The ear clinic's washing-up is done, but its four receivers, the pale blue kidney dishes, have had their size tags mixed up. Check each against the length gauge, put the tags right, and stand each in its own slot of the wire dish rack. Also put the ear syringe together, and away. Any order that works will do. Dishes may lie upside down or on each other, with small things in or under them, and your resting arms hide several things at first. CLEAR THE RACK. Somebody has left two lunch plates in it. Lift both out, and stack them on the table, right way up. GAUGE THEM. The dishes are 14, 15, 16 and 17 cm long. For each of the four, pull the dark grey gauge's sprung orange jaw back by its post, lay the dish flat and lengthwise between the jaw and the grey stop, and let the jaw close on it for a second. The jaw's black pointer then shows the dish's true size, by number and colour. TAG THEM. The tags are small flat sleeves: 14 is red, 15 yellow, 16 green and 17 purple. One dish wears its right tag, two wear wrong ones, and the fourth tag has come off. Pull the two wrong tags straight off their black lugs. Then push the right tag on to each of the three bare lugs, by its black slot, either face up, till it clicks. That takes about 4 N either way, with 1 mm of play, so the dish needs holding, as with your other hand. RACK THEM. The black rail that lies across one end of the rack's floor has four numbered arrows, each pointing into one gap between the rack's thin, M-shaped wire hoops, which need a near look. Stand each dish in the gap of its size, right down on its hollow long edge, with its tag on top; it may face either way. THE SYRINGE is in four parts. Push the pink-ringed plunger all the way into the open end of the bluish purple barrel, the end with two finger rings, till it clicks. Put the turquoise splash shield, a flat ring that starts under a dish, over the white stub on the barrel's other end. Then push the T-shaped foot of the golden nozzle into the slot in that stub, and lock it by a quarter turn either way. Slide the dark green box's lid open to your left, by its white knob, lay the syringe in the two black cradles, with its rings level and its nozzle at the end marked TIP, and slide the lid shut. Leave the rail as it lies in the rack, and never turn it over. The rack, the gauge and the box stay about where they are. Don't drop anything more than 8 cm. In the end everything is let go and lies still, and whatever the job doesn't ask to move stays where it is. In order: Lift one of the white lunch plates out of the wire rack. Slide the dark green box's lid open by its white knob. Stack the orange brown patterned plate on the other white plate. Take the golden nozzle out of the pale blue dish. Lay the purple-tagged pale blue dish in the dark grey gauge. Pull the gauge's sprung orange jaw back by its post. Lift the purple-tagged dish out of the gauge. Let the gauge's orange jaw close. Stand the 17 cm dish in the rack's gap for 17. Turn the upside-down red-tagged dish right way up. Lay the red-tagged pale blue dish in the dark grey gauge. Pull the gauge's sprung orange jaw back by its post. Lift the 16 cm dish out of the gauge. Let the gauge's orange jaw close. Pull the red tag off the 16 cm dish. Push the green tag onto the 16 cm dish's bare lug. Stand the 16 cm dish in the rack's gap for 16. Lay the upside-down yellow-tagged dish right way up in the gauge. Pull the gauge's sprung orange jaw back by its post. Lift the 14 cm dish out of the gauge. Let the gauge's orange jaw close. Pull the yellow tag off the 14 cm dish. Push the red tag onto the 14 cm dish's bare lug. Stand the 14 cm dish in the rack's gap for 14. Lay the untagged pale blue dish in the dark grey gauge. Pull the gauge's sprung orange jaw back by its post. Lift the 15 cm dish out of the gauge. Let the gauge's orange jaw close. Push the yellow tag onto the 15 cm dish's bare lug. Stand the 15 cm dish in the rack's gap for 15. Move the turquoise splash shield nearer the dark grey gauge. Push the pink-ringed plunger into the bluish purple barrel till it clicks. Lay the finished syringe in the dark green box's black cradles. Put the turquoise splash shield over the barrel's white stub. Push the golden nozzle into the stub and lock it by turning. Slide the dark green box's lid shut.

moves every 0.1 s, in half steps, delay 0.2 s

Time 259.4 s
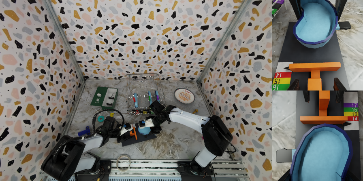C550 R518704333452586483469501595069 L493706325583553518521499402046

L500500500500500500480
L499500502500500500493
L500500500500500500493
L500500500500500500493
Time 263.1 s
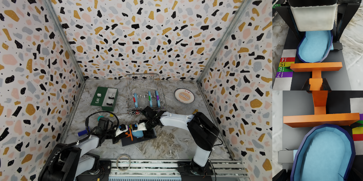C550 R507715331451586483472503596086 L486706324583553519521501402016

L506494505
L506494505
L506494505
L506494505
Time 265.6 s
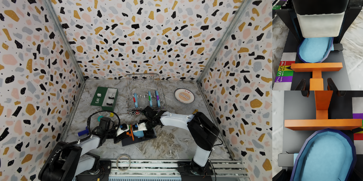C550 R508716331452586483470502595086 L487706324583553519522500403029

R512498501
R510498500
R508496499503502500469 L500502500499500502478
R504496501503502500469 L500502500499500502478
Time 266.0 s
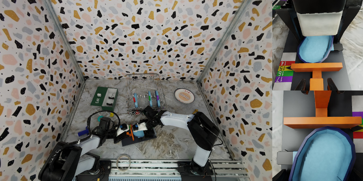C550 R508716331452586483469502595086 L487706324583553519522500403029

R502496501503502500484 L500502500499500502490
R502498501501502498488 L500502500500500500493
R502498501501502498488 L500502500500500500493
R502498501501502498488 L500502500500500500493
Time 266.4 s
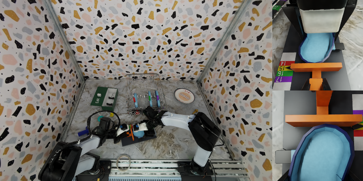C550 R509715331452586484470501595069 L488706324583553519522500403016

L492502497
L486504492499502502490
L481502492
L476502492499500502490
R501494496 L482502494
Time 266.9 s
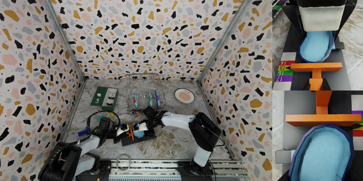C550 R509715331451586485470500595069 L487706324583553519522501402016

R498486493497500498490 L489502494
R503460490494500495490 L494502495
R507436488492500494490 L495502496
R533432493491498495490 L495502496
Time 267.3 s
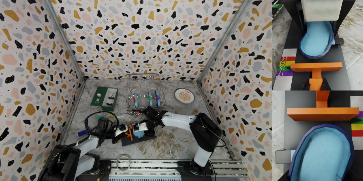C550 R509714331452586485470500595069 L485706323582553519522501402016

R555440497490494500490 L495502496
R552462508495496504490 L495502496
R532476515498494509490 L497502498
R503486502499492512490 L506500502
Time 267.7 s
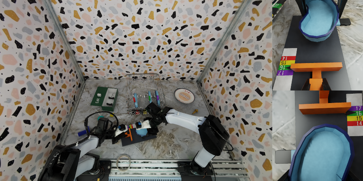C550 R516705331456588484473503596069 L485706323582553519522501402016

R491492495497490510490 L515498507498498499490
R486494492494492511490 L534494519500496497490
R486494492494492511490 L549492531502492497490
R485494493494492511490 L548496522500496497490
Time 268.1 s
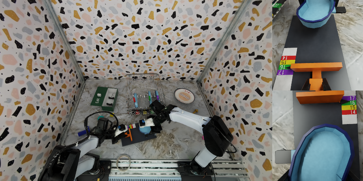C550 R520704333456588485473502596069 L485706323582553519522501402016

R485494493494494511490 L540500511498500499490
R485496496495494509490 L522500507498500499515
R488498499498496506490 L514500505498500499515
R492500501 L510500503498500499512
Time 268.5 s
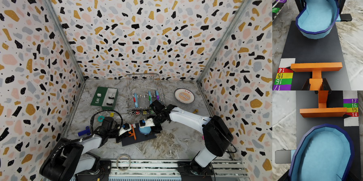C550 R520703333454588484471503596069 L491706325583553519522501402016

R495502504 L509494505
R495502504 L511494506
R496502505 L511494506
R496502505 L500484500500500500500
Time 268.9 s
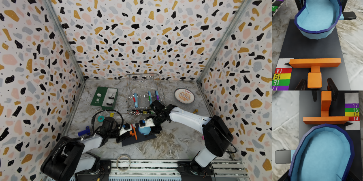C550 R518702332452586482469503595069 L491707325582554518522499402029

R496500505 L488474496500500500500
R498498503 L455458490493496502500
R498498503 L425450485486494505500
L395470515487480507500
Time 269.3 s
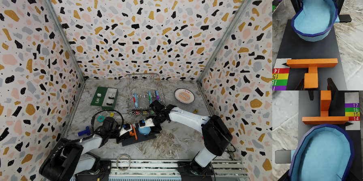C550 R518703332452586481469504595069 L491705324582555518522499402029

L383496533487470510500
L373514569493446509500
L369510601504426508500
L364492630515402504507
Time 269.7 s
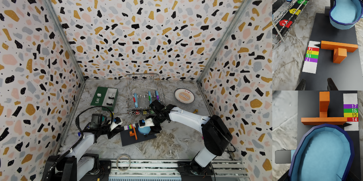C550 R518703332452586482469503595069 L473700332574559533541499409029

L355484648520380500507
L383480627524368486506
L407472607530362475500
L463490560522404484500
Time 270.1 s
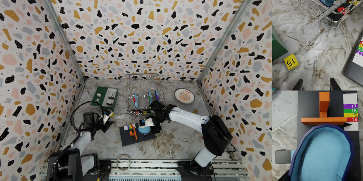C550 R518703332452586482469503595069 L454702349549560563578502438036

L498508526511444493500
L496502512507468498500
L488496509508480499500
L483488509508486499500
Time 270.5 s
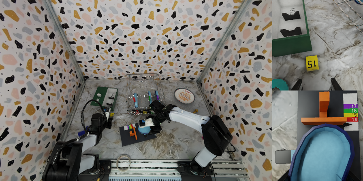C550 R518703332452586482469503595069 L453706355523558578596500472038

L487490507508490499500
L489492504507494501500
L492492504507494501500
L493494502506496499500
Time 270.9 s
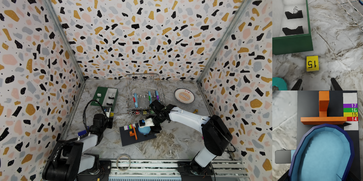C550 R518703333452586482469503595069 L452706356520557580597500476038

L496494502
L499496502
hold
hold
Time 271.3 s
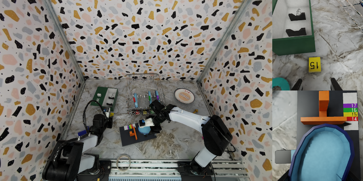C550 R518703333452586482470503595069 L452705356518555581598500478038

hold
hold
R511496506500518497490 L499504512502498501500
R521494512499534494490 L499508524504498501500
R548486522499576492490 L501516544508496499500
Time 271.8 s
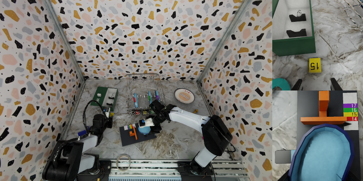C550 R518703333452586482470503595069 L452705356518554582598500478038

R575478528500610490490 L502514562517494498500
R593472534501634493490 L504506564520496498500
R595470544502644497490 L508492565522498497500
R574482529503604500490 L511492551517500498500
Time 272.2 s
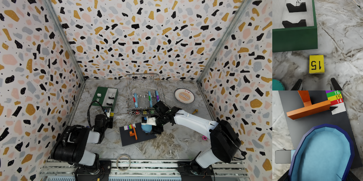C550 R526701335454589499504504600069 L451714359516558580598500481038

R553492513502564501490 L510510536506502499500
R531502506500532500490 L508510522
R519506502500516500490 L506502518
R513506503503508500490 L507498511
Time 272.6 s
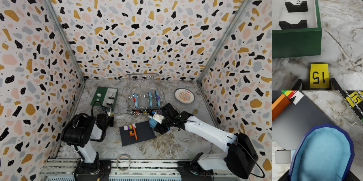C550 R537696338459589521549502587069 L451717364515556582598500482038

R512506501 L507498511
R510506500 L507498511
R510504500 L507498511
R506500502 L507498508
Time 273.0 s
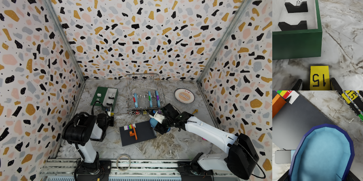C550 R538697338461589522552502585069 L451717364515555582598500482038

R502496504 L505500504
R499496504 L504504501499502502476
L503504500499500502476
L503504500499500502487
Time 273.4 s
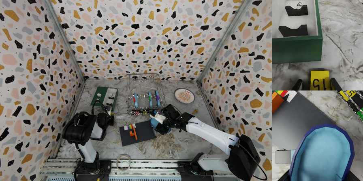C550 R539697338461589524553501584069 L451716366515554583598500482033

L501502498500500500491
L500504497500500500491
L500502497500500500491
L499492492494500501490
